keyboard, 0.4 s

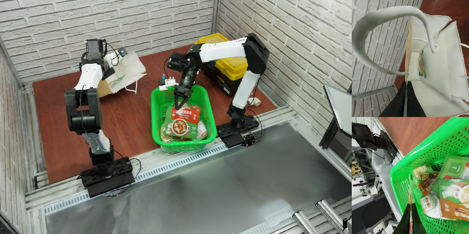R 8 872 922, -34 77 -54, 25 63 73, 1. L -306 768 1070, -5 58 81, 54 70 -46, 2. Camera 1025, 0 71 70, 100 0 0

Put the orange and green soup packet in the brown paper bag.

R> a1 r24 w3 i14 q6 j5 x1 L> x2
